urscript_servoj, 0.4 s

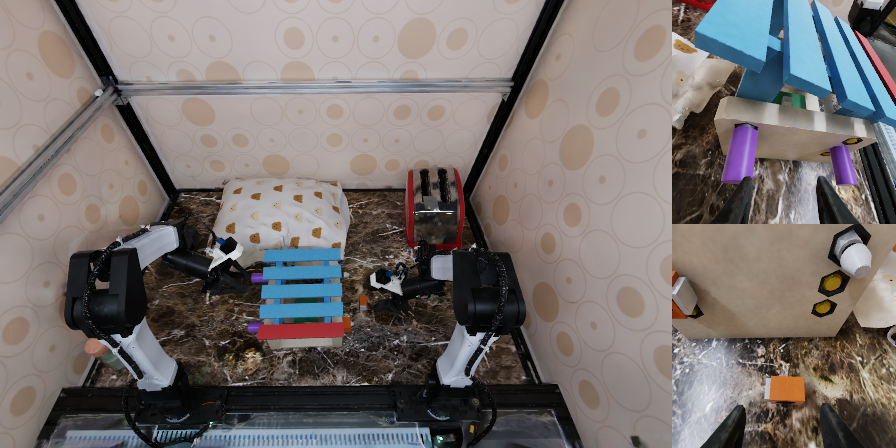R joints -2 102 45 -34 -57 -93, 260 -170 52, 2 85 -53, 100 -1 3, 55. L joints 4 103 66 -74 58 96, 261 180 141, -12 -86 -49, -96 -2 28, 45. Camera -151 -56 866, 64 -1 -76, -1 -100 0
servoj([-0.0287, 1.7728, 0.7810, -0.5877, -1.0007, -1.6207]) # right
rq_move(108) # right
servoj([0.0749, 1.7891, 1.1513, -1.3001, 1.0191, 1.6727]) # left
rq_move(135) # left

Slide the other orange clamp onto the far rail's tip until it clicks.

servoj([-0.0266, 1.8118, 0.7851, -0.5706, -1.0348, -1.5932]) # right
rq_move(106) # right
servoj([0.0714, 1.8279, 1.2081, -1.2279, 0.9441, 1.6477]) # left
rq_move(136) # left
